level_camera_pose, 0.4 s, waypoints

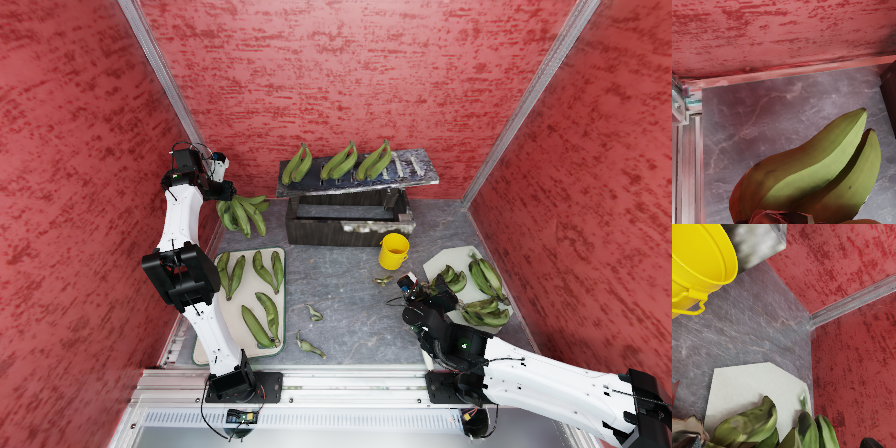R 279 624 290, 28 24 93, 59 -81 3, 65. L -369 554 601, 9 71 70, 99 1 -15, 25. Camera 797, 1 77 63, 100 -1 0
R570656323528524593559419503065 L408639400509571570599501485025

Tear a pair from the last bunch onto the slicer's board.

R562651324511527596574434510065 L412630383517574565597498477014
